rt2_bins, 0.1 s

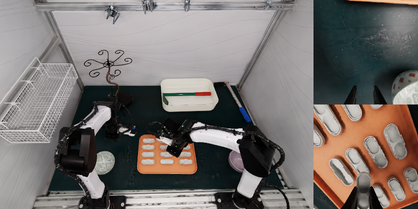R 224 -23 66, 10 13 -99, 85 -53 2, 18. L 294 272 85, -2 0 -100, -100 1 2, 26. Camera -142 77 865, 65 -3 -76, -3 -100 1

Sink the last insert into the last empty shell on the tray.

0 123 132 128 128 128 143 222 128 128 128 128 128 128 181
